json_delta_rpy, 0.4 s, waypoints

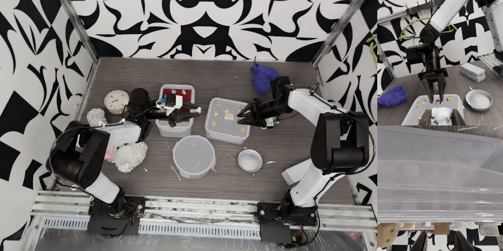R 336 -149 101, 1 74 -67, -100 3 1, 26. L 285 29 232, 2 -100 4, -97 -3 -25, 20. Camera -99 29 843, 47 3 -88, 5 -100 -1

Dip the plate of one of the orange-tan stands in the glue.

{"right": {"position": {"x": -6.0, "y": -19.5, "z": 9.2}, "rotation": {"roll": -20.0, "pitch": 0.2, "yaw": -3.0}, "grip": 0.34}, "left": {"position": {"x": -0.1, "y": 0.1, "z": 0.2}, "rotation": {"roll": 0.0, "pitch": -0.2, "yaw": 0.0}, "grip": 0.00}}
